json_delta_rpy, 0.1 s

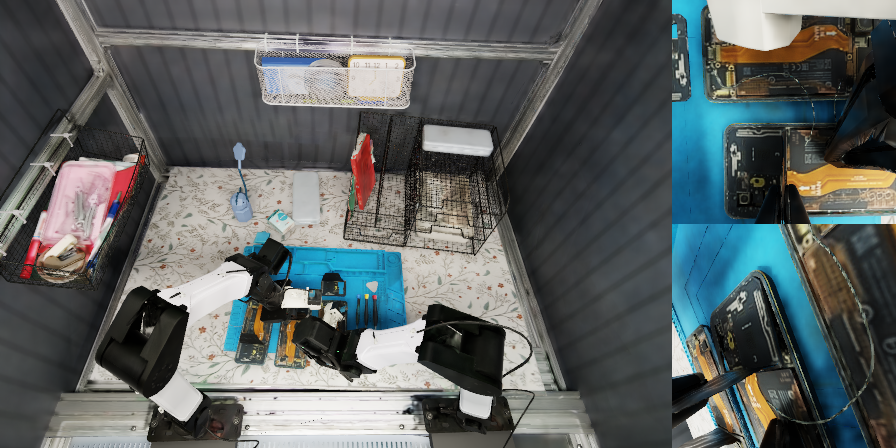R 188 79 24, 45 50 -74, -41 -62 -67, 0. L 235 100 55, -7 -41 -91, -99 10 3, 1. Camera -95 23 932, 57 -4 -82, -3 -100 3

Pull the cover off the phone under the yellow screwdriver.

{"right": {"position": {"x": 0.3, "y": 0.0, "z": -0.1}}, "left": {"position": {"x": 1.3, "y": 0.3, "z": 5.8}, "grip": 0.00}}
